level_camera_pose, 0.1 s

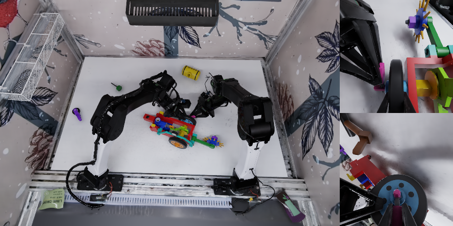R 106 840 415, -72 67 -20, 69 64 -34, 14. L 60 831 403, 72 62 -33, -40 -3 -92, 16. Camera 908, -1 89 45, 100 1 0
R527710354428567480569564466014 L515708351572562467460497408016

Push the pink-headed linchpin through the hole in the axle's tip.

R526712354429568479570563467000 L515708351572562468460498408000
